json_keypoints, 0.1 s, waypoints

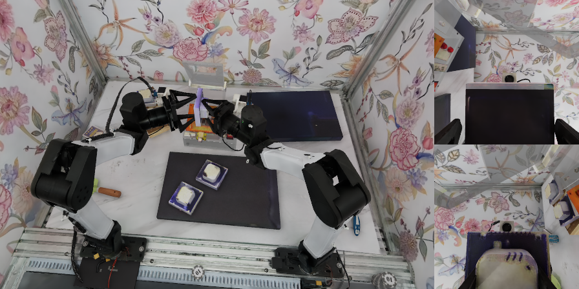R 392 42 249, 59 81 -3, -2 -2 -100, 51. L 394 84 246, 43 -90 -1, 2 0 100, 94. Camera -149 -29 865, 55 4 -83, 7 -100 1
{"right": {"points": [320.9, -55.3, 252.0, 392.6, 42.2, 284.1, 390.9, 40.9, 213.0]}, "left": {"points": [341.9, 192.2, 247.4, 395.4, 84.1, 302.9, 392.7, 84.2, 189.3]}}

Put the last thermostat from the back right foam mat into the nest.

{"right": {"points": [320.3, -53.9, 251.1, 392.1, 43.2, 275.0, 390.8, 42.2, 220.2]}, "left": {"points": [340.5, 191.2, 247.4, 395.7, 84.1, 303.2, 393.3, 84.0, 189.4]}}
